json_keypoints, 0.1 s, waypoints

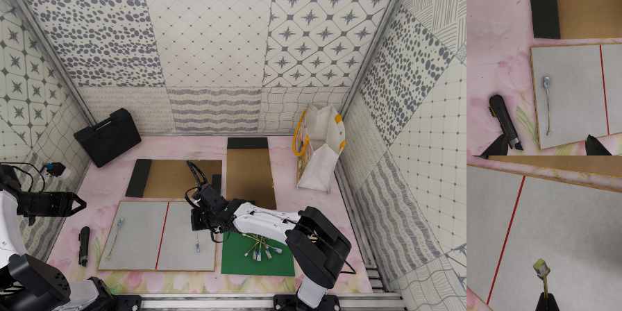R 248 45 100, 28 53 -80, 31 -84 -45, 1. L 236 400 229, 42 -25 -87, -11 -97 22, 63. Camera -116 -79 896, 63 0 -77, 0 -100 0
{"right": {"points": [214.1, -19.3, 195.2, 245.0, 53.5, 104.3, 251.4, 36.0, 94.8]}, "left": {"points": [185.5, 429.3, 333.9, 231.5, 359.3, 238.4, 241.0, 439.9, 220.2]}}

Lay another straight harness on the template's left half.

{"right": {"points": [225.4, 32.9, 185.5, 244.7, 117.5, 102.1, 249.9, 102.3, 90.2]}, "left": {"points": [185.2, 428.9, 333.8, 231.5, 359.6, 238.1, 240.8, 439.5, 220.3]}}
